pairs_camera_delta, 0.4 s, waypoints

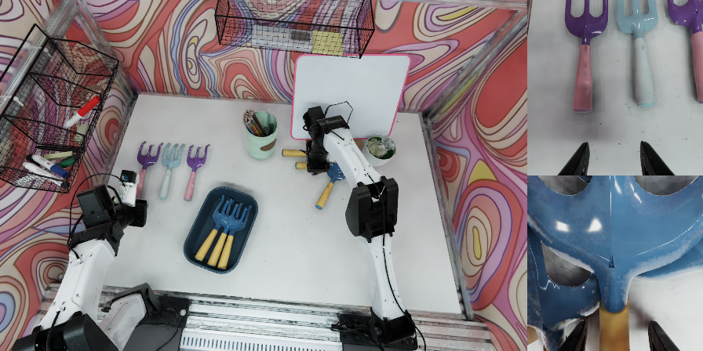R 173 -33 949, 2 37 93, -1 93 -37, 48. L -364 79 805, -2 -24 97, 99 14 6, 43. Camera 857, 2 -43 -90

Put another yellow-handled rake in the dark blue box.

R: position x=+1 y=+1 z=+0 rotation rx=+0.0 ry=+0.5 rz=-0.2 grip=-44 | L: position x=+0 y=+0 z=+0 grip=+1
